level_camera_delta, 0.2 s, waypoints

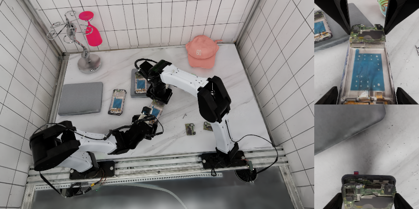R 0 812 464, 0 100 2, 91 1 -42, 63. L -48 828 365, 38 50 78, 90 0 -44, 73. Camera 901, -1 88 48, 100 1 0

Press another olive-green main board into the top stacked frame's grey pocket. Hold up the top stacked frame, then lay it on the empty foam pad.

R499504498499500499459 L500500500500500500459
